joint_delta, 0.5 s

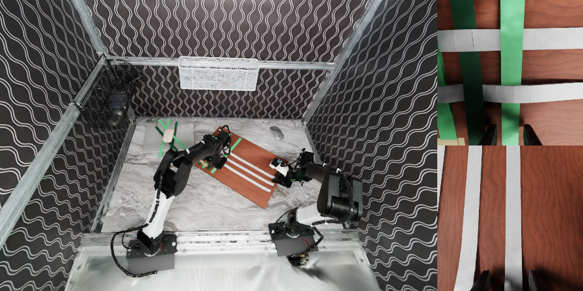R joints -22 81 34 -30 -33 -67, 251 -306 27, 36 45 -82, 76 -65 -2, 34. L joints -42 128 101 -53 0 0, 352 -4 31, 12 -11 -99, -66 -75 1, 24. Camera -142 83 885, 59 -11 -80, -12 -99 4

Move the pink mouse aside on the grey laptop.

R533382476433512536501 L610417478514493530499
